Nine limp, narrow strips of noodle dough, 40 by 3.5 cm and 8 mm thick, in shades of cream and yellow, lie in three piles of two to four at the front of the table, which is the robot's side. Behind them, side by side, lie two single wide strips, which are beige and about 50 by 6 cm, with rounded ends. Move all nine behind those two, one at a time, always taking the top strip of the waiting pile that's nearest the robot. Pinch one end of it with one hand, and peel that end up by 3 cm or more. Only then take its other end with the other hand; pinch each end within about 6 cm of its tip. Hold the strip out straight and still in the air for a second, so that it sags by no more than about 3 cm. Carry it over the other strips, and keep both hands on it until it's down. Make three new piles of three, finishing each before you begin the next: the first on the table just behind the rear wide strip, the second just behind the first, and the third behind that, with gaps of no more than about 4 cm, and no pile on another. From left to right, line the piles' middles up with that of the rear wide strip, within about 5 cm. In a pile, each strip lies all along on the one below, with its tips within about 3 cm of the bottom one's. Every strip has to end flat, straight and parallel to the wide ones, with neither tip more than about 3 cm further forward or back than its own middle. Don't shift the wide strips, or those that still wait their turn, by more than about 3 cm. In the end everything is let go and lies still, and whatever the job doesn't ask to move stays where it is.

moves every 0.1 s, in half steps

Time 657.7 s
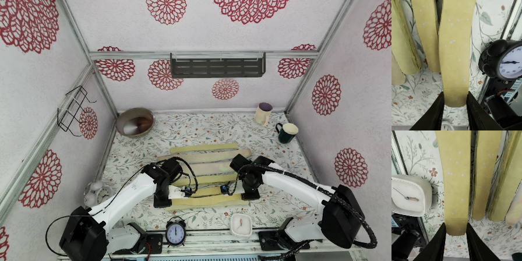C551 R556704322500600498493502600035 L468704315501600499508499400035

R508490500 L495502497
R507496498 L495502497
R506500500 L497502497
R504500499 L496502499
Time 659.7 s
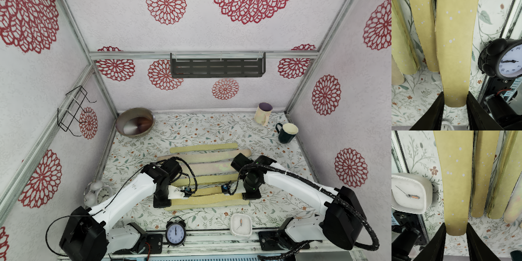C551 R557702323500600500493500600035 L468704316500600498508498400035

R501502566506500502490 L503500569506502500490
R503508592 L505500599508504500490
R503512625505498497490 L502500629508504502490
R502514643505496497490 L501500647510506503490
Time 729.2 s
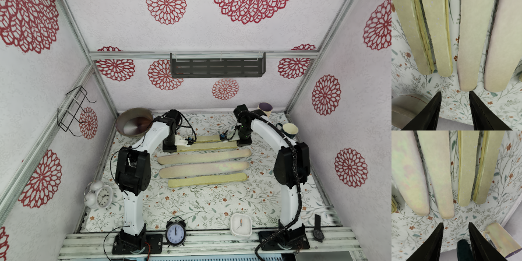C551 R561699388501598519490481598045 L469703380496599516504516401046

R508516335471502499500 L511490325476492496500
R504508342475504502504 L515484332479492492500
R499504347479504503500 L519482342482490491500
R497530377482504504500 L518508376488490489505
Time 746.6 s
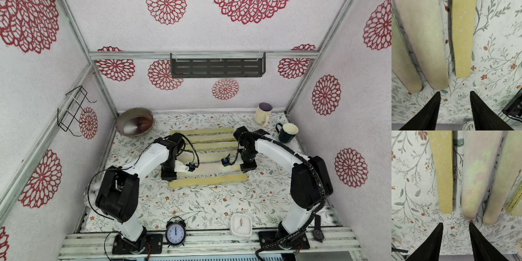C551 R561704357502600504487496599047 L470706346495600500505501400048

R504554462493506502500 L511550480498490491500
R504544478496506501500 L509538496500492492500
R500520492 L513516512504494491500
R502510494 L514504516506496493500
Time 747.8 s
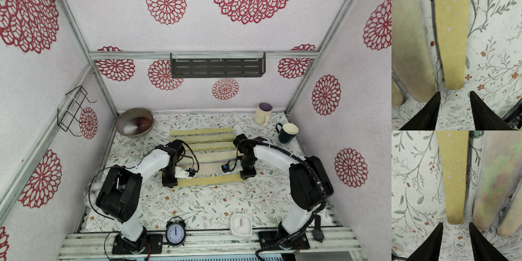C551 R561713352501600500490500599047 L471715342498600497510497401048

L502494507
L501496504
hold
hold
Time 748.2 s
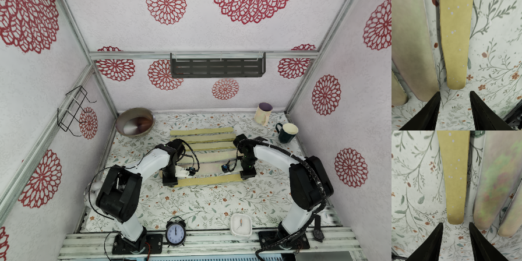C551 R561713352501600499490501599047 L472714343499600498510498401048

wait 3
L508512502502498499500
L515522506505496497500
L515532506
L511540497
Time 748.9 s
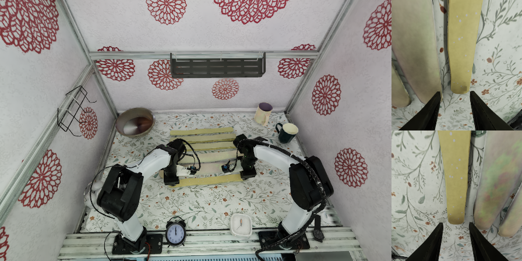C551 R562713351502600499490501599047 L473715344500600500511500401048

L504538491498498501500
L501530490
L499522489
L497520487495500503500
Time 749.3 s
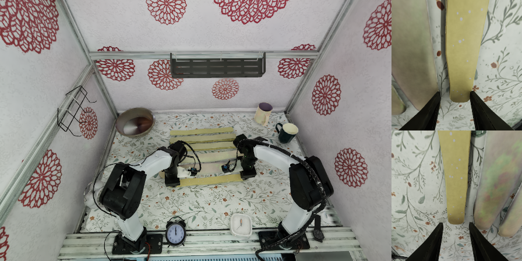C551 R562713351502600499490501599047 L474719344500600500512500401048

L497516487
L497514489
L497510489
L498508491
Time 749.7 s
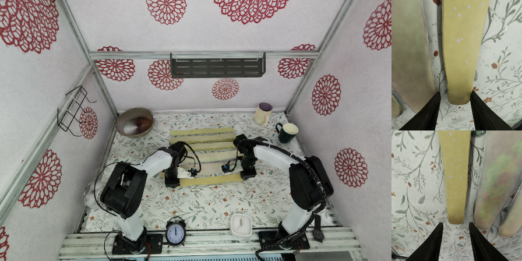C551 R562713351502600499490501599047 L473720344500600499512499401049

L498506491
L498506491
L498506491
L496506491
L496506493
L497504495
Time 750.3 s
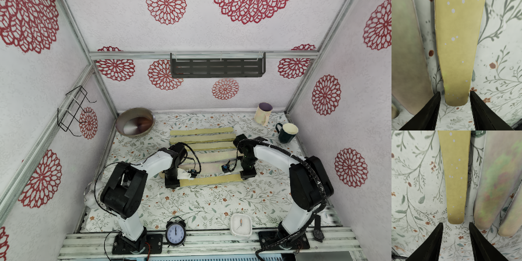C551 R561713351501600499490501599047 L473721343499600498512498401049

hold
hold
hold
L499500502502500501479
L499500502502500501479
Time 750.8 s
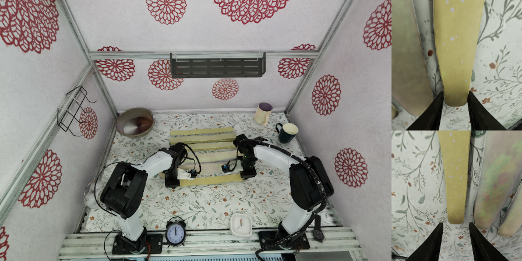C551 R561713351501600499490501599047 L473721342499600497512498401037

L499500502502500501489
L499500502502500501493
L499500502502500501493
L499500502502500501493
L497488495498500501490
L495476488495500503490
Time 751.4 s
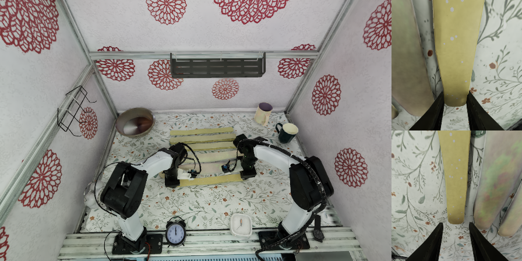C551 R561713351501600499490501599047 L473721342499600497512498401035

R503512505502500501500 L501456490
R506522508503500503500 L509436490
R507530506 L519426505502500499490
R504532507 L528428513507500496490
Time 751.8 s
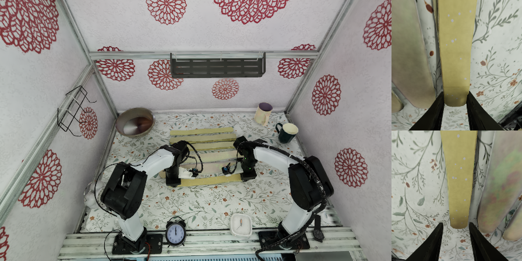C551 R562716350502600499490501599047 L475716342497600496511496401035

R502526509503500503500 L520444511505498495490
R501522511 L511460507
R501516511502500501500 L503472503
R502516507 L502476501
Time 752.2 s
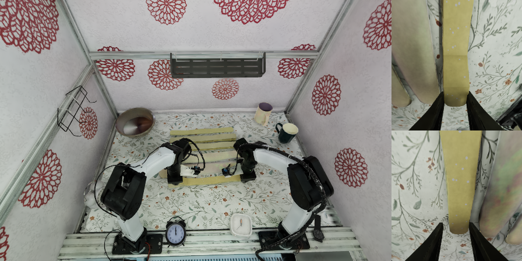C551 R562718350501600500490500599047 L477713343498600497512497401035

R503514505 L501476502
R503514505 L501478502
R503512505 L501482502
R503510505 L502490501
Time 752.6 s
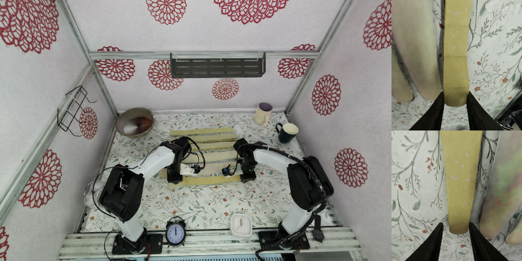C551 R562718350501600501490500599047 L477710343499600498512498401035

R503510505
R503510505
R503510505
R503510503
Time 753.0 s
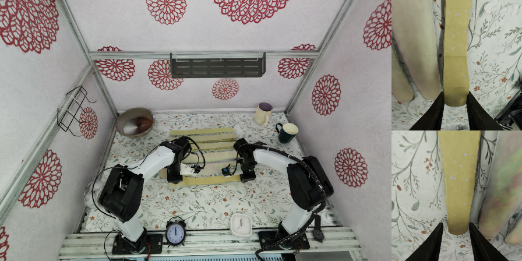C551 R562719351501600501490499599047 L477710343499600498512498401035

R504510501
R504506501
R504502501
hold
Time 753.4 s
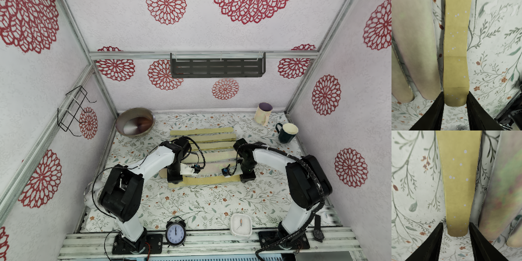C551 R562720351501600500490500599047 L477710343499600498512498401035

hold
hold
hold
R500500500498500499480
R500500500498500499480
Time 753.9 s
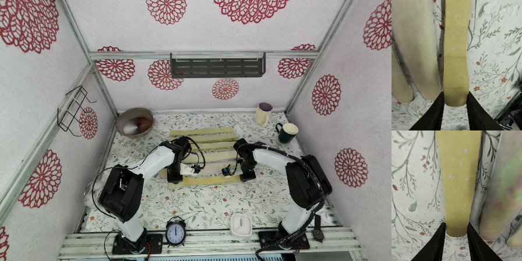C551 R562720351501600500490500599037 L477710343499600498512498401035

R500500500498500499489
R500500500498500499492
R500500500498500499492
R500500500500500500492
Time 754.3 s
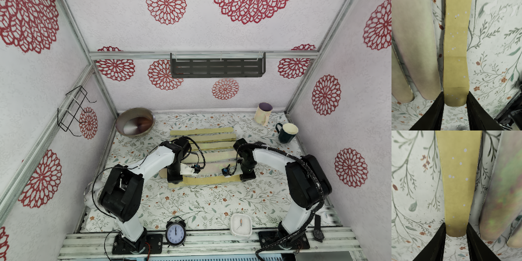C551 R562720351501600500490500599035 L477710343499600498512498401035

R504488493496500499490 L494498498
R508476486492502498490 L491494496499502502490
R510450484492502498490 L483486494
R510428486494502498490 L475478491499506502490
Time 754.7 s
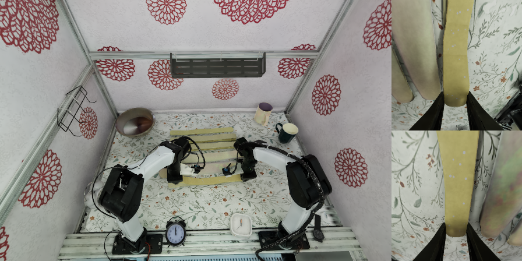C551 R563717350502600497490503599035 L477709343499600497512497401035

R508416492 L472472495499506502490
R507412496502502501490 L470470496499508502490
R508424500506502500490 L472476497501506504490
R508438500508502500490 L474482495501506504490
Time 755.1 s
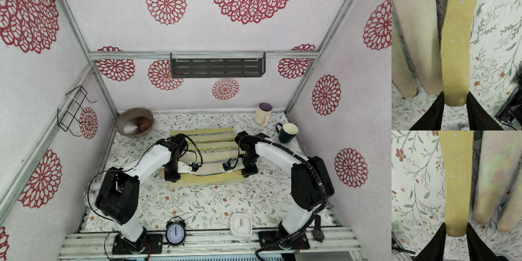C551 R562708351501600496490504599035 L475706343501600499511498401035

R509456498506502500490 L479488492499506504490
R511466499506502500490 L481492493498504506490
R510470501506502500490 L481494493498504506490
R510472501508502500490 L483494494498502506490
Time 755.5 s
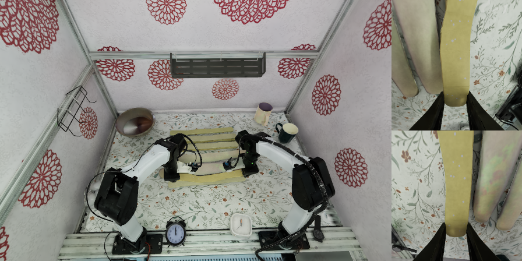C551 R562707351500600496490504599035 L475705343502600498509498400035

R508472502508502500490 L483494495498502506490
R508472502508502500490 L485494496
R508476500507502498490 L486496496
R508484502 L490498497
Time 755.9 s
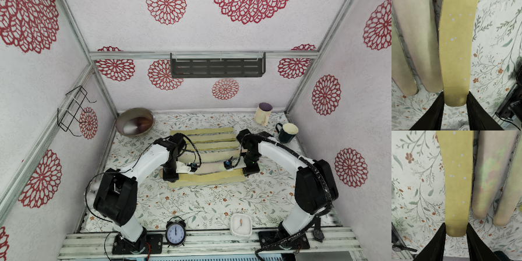C551 R562704351499600498491501600035 L474704343502600498508498400035

R508494502 L492500498
R508500502 L492502500
R508502502 L494502500
R508502502 L494502500
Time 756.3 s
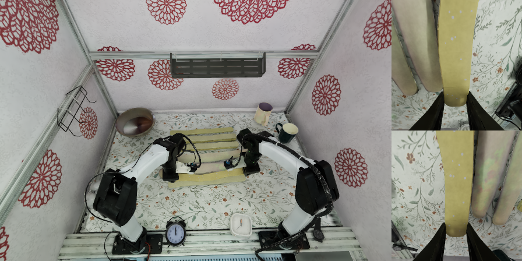C551 R562703351499600499491501600035 L474704342501600498508497400035

R506502502 L494502500
R506502502 L494502500
R506502502 L496502501
R504502501 L496502501
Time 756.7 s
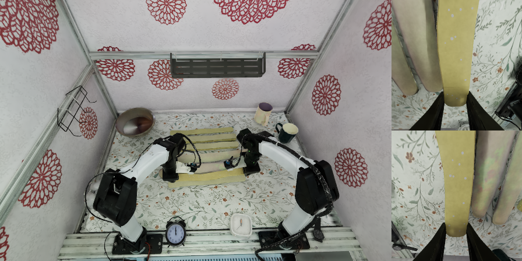C551 R562703351499600499491501600035 L474704342501600498508497400035

R504502501 L496502501
R504502501 L496502501
R504502501 L496502501
R504502501 L496502501
R504502501 L496502499
L496502499
L496502501
L496502499
R502502517504500499490 L497502518506500502490
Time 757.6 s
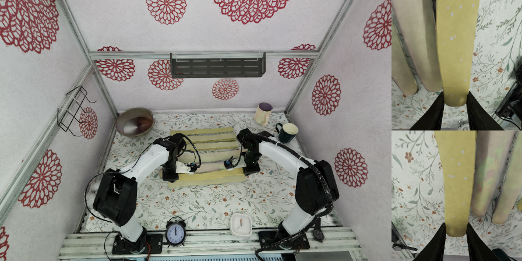C551 R563703351500600499491501600035 L474704343501600498508498400035

R499502535508500500490 L497502534510500501490
R496502571516500502490 L495502573516500500490
R494506602522500504490 L495502606523502500490
R492510632528500503490 L495506639529502501490
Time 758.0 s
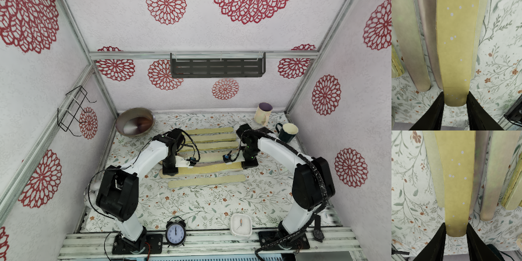C551 R562702359499600506492494599035 L473703351501600504509504401035

R492510651532500502490 L492506657532504502490
R490508663534498503490 L491504669536504503490
R489506667536498503490 L490504673539506502490
R491504667536498503490 L489502675539506502490
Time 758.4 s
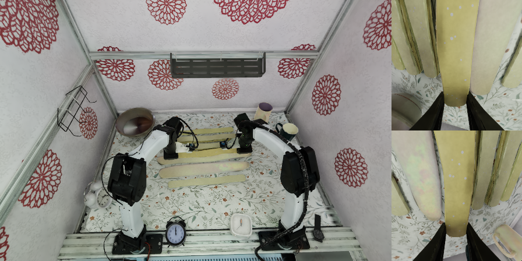C551 R560703385499597524493476597035 L471704377498598521509522403035

R491504667536498503490 L489502675539506502490
R493504668536498503490 L490500679539504502490
R493506668536498503490 L488500679541504502490
R495508662534498505490 L488500673539504502490
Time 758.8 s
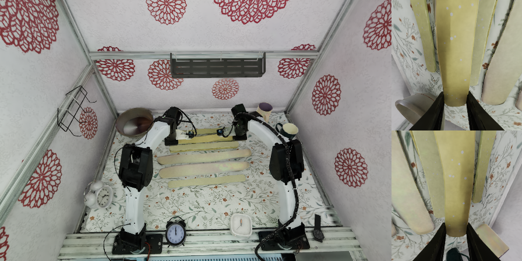C551 R558703406499593537494463593035 L469705399496594534507535406035

R494506658534498505490 L488502666537504499490
R497526631526498505490 L490520640529504499490
R498544609520498503490 L492540618523504498490
R503562569508496502490 L496558578511504497490
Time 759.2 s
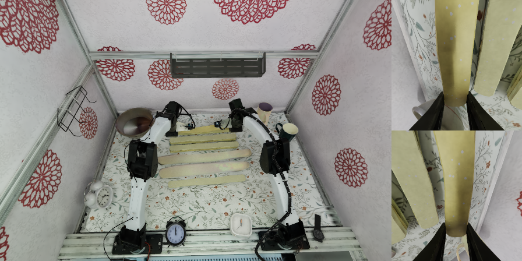C551 R557708427499588548494452588035 L467709420495589545505546411035

R505570545501496502490 L497566551505502495490
R505554528 L499552535503502495490
R506538526503498505490 L500534531506502493490
R506518526507498506490 L500516531508502492490
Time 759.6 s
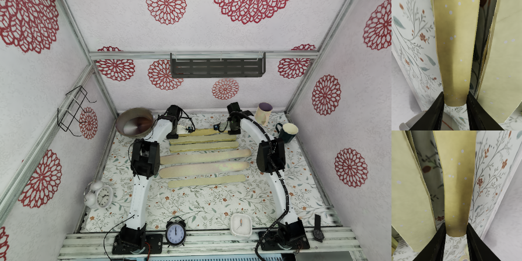C551 R557716428500589545492455589035 L467717421494590542504542410035

R506512526507498506490 L500508531510500492490
R506510526507498506490 L500506531510500492490
R506510526507498506490 L500506531510500492490
R506510524507498506490 L500506531510500492490
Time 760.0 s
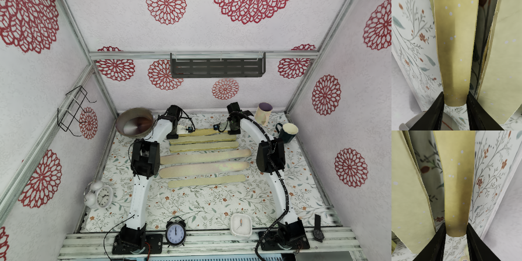C551 R557716429500589545492455589035 L467718421494590542504543410035

R506510524506498508490 L500506531510500492490
R505508522504498507490 L499504527508500492490
R502506515503500505490 L499502520506500493490
R500502508 L496496514505500495490
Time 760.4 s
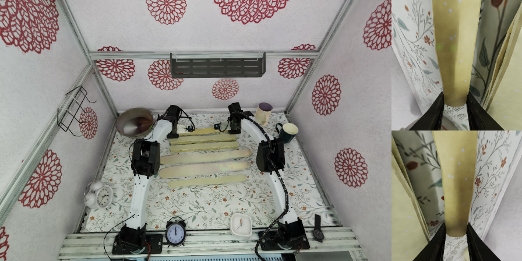C551 R557718431498588547493453588035 L468719424497589545505545411035

L496496507
L497498503
hold
R501500496
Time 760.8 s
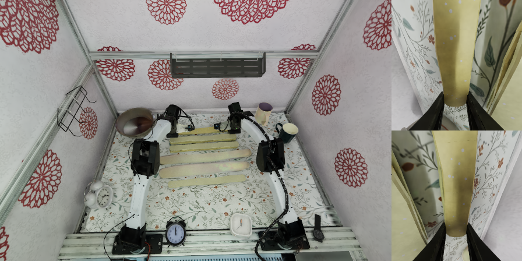C551 R557717432497588548493452587035 L467718425497589546505546412035

R501500496
R501500496
R501500496
R501500496
R501500496
R501500496
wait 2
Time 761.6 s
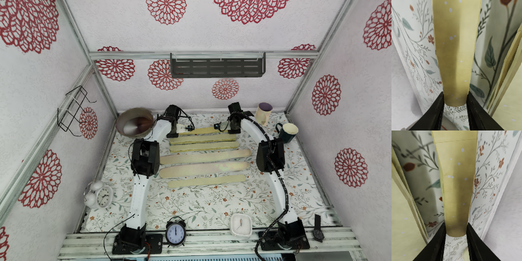C551 R557717432497588548493452588035 L467719425497588547505547412035

hold
hold
hold
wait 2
R502498501500500500514 L499498498498500501514
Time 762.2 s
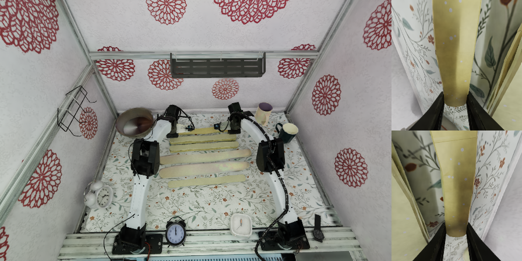C551 R557718431497588547494453588036 L467719425497588547505547412036

R502498501500500500511 L499500498498500501511
R499498502502498501507 L501498498498500499508
R468494502504492507500 L531496500500508494500
R442494499504486509500 L552496499501512490500
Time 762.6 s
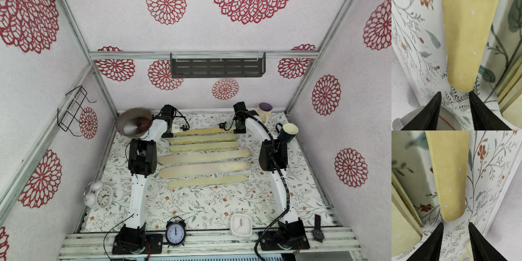C551 R566718432504589546497454589045 L459719425490589545508546411046

R439496496504486509500 L558496501503512490500
R449496497502488509500 L547494502503510490500
R471480499504492507500 L524480502504506493500
R496464501505498503500 L503464505507502496500
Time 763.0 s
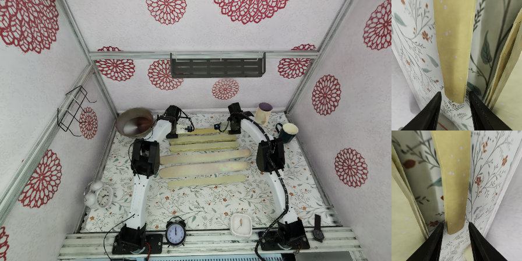C551 R558718431498588547493453588045 L466719424495589545505545411046

R505422497512500503500 L496420499511500499500
R508376494518500503500 L495380495516498500500
R512368445508500500500 L497374441506498500500
R513380402496500499500 L499390394496496501500
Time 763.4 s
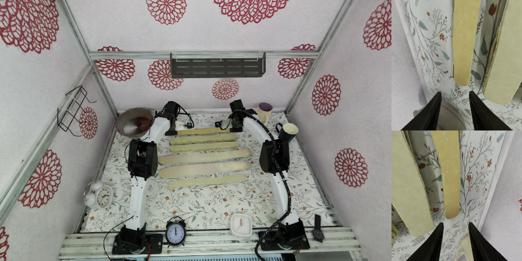C551 R559707426498587549494451587045 L466707421496588548505548412046

R519428356480500497500 L504438344477496500500
R516470337468500496500 L508482326465494499500
R513500326460500496500 L508510320459492500500
R513508324458500495500 L504520317457490499500
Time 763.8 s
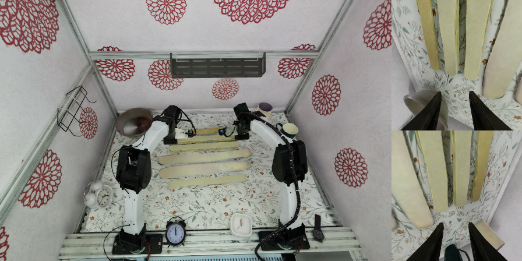C551 R560701402499593536491464593045 L469701395496594534504534406046

R516504322458502495500 L504514317457488497500
R516494320460502496500 L506504318459488498500
R515490324461502498500 L507500322462488496500
R515492324461502498500 L509502323462488496500
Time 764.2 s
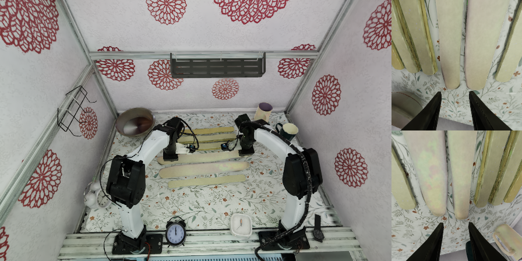C551 R562701376500598518489482598045 L471701368497599516507517402046

R511508338465502499505 L512516334464488495500
R507522349467502500505 L515528347469490494500
R503550395477504500500 L509558393477490494505
R502572438485504502500 L505582435485490494505
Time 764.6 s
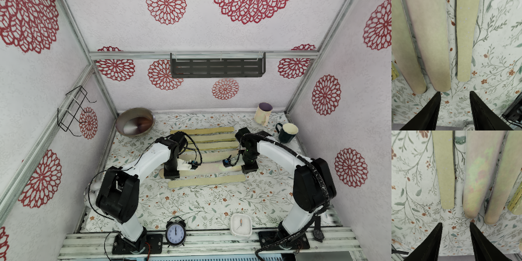C551 R562706355501600504488496599050 L474706346499600502508502400049

R507568467490506499500 L496576466490490497500
R508554479492504500500 L495562480494492500500
R505530487494504498500 L496538491496494501500
R505520489492502498500 L494526492495494503500
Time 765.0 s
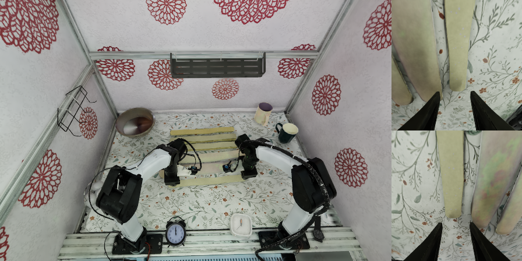C551 R562713353500600503489497599050 L474713344500600501510501401050

R505514489492502498500 L494520492493496502500
R505512487490502497500 L492518490493496502500
R506514485490502497500 L491518487493496504500
R508514486491502496500 L491516487493496504500
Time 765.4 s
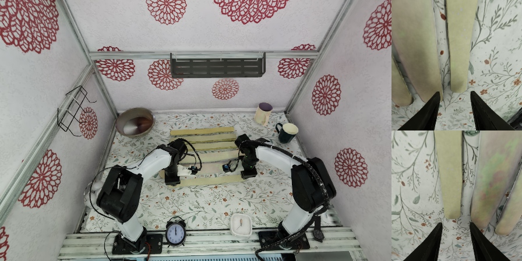C551 R562713353500600503490497599050 L474714344500600501511501401050

R508512486491502496500 L491516487493496504500
R507508487493502496500 L492510490495498503500
R505504489494502498500 L495504495
R504500493 L497500497
